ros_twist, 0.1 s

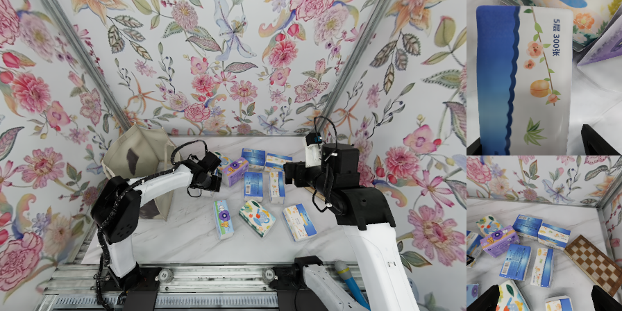R 273 -278 336, 80 8 -60, 9 -100 0, 94. L 358 55 70, 34 -5 -94, -16 -99 0, 85. Camera -59 -61 793, 64 0 -77, 0 -100 0

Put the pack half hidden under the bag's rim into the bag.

right_twist: {linear: {x: 0.000, y: 0.000, z: 0.000}, angular: {x: 0.00, y: 0.00, z: 0.00}}
right_gripper: {position: 0.095}
left_twist: {linear: {x: 0.000, y: 0.000, z: 0.000}, angular: {x: 0.00, y: 0.00, z: 0.00}}
left_gripper: {position: 0.086}
